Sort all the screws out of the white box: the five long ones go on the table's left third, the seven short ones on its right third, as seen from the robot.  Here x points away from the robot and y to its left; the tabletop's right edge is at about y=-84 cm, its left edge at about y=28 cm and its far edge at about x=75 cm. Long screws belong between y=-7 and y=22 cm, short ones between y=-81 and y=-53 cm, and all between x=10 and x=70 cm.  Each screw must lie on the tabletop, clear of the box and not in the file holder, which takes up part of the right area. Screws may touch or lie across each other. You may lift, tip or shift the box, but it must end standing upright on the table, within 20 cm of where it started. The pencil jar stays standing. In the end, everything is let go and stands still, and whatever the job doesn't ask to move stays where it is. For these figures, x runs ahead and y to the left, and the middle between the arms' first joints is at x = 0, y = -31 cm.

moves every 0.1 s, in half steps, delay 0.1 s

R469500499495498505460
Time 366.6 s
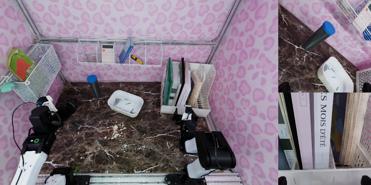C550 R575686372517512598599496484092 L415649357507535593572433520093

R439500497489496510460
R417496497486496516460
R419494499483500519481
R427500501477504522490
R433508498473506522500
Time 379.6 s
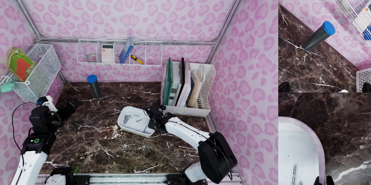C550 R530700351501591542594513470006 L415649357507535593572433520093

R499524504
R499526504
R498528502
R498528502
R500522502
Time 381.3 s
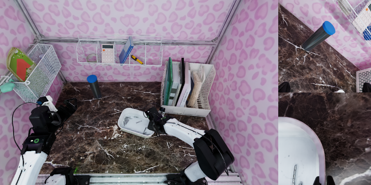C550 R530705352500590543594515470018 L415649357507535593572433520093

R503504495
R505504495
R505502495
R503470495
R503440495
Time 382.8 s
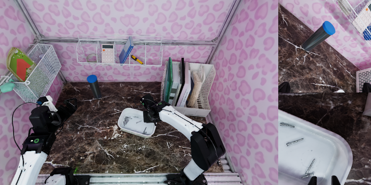C550 R519691360495594533598499518018 L415649357507535593572433520093

R453492507490438489500
R450494506490436489500
R450496506491438491500
R448496506491436491500
R448500504491436493500
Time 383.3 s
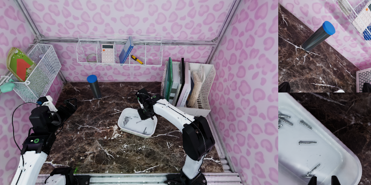C550 R512690365491596527586494550018 L415649357507535593572433520093

R448502504493436493500
R448504504493436495500
R448506504493436495500
R448506504493436497500
R448508504493436497500
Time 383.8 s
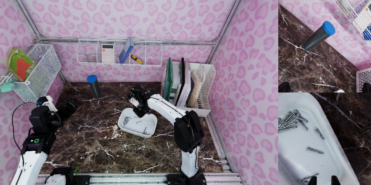C550 R504691370487597522567492574018 L415649357507535593572433520093

R448510502493436497500
R447512500494436499500
R451514498492438499500
R457514495492444501500
R462512492494452501500
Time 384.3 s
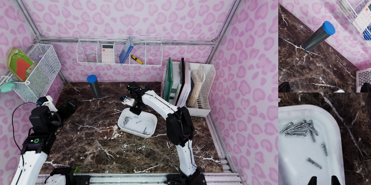C550 R497694374483597515538492592018 L415649357507535593572433520093

R472508486494464501500
R473506486494470503500
R472504488494472503500
R470508491494472503500
R470510491492470503500
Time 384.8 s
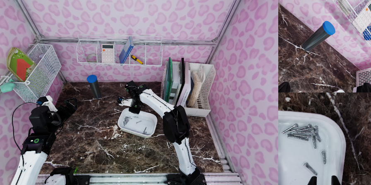C550 R494695376482598512521492597018 L415649357507535593572433520093

R470512489492470503500
R475508486492476503500
R479504483492484503500
R483502480494488503500
R483500482495490505500
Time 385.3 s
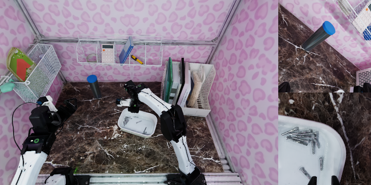C550 R492696377481598510513492599018 L415649357507535593572433520093

R483502482495492505500
R485502482492492503500
R487502484494494503500
R492502489496496503500
R497502494
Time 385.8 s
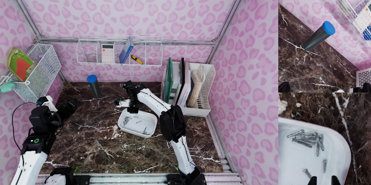C550 R490696375479597508510494599018 L415649357507535593572433520093

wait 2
R504502499
R504502499
R504502499
R504502499
hold
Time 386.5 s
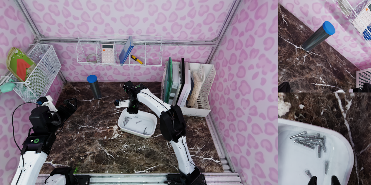C550 R490697374478597507509495599018 L415649357507535593572433520093

hold
hold
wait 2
R501524494491506491492
R502552488481512485492
R500572490484512486495
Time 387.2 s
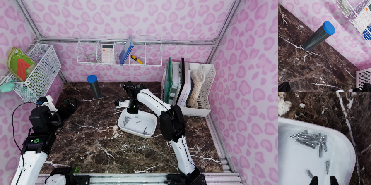C550 R490699374480598504510498599011 L415649357507535593572433520093

R501576492490510489500
R499562494497506494500
R494536503
R489530510
R489532510
